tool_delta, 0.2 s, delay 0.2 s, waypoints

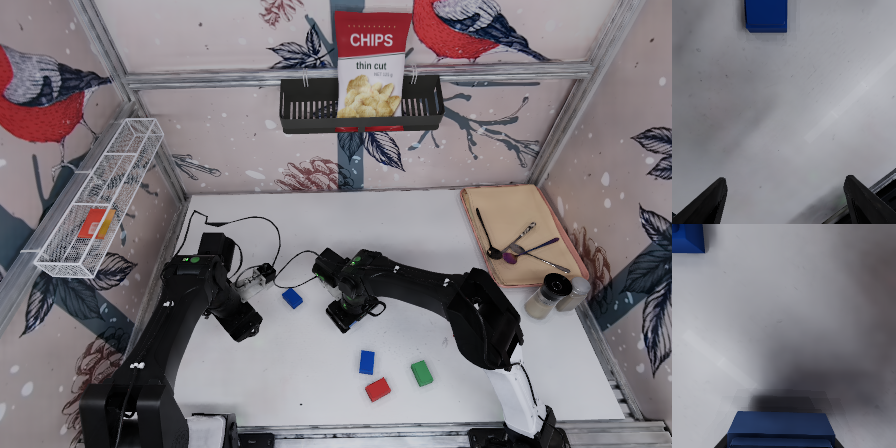R 21 850 403, -6 99 9, 77 -1 64, 63. L -220 752 355, 12 99 12, 69 1 -72, 80. Camera 885, -1 77 64, 100 2 0

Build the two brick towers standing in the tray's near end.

R409606439507505456459 L604480560499499501501
